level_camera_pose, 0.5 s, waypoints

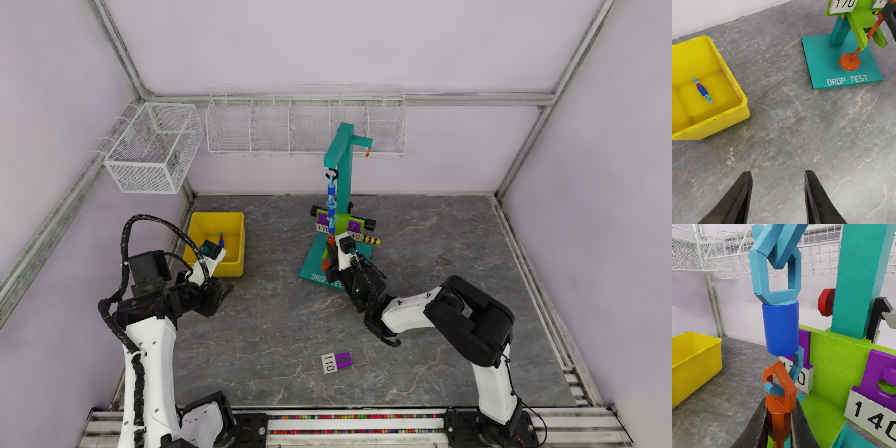R -6 705 505, -45 -4 89, 89 3 45, 16. L -264 673 367, 30 71 64, 90 1 -44, 40. Camera 877, 1 77 63, 100 -1 0
R498676376455496589589503545016 L434668342530571564590501456040

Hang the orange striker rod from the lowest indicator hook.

R499679376455494589589501545000 L434668342530571564590501457040
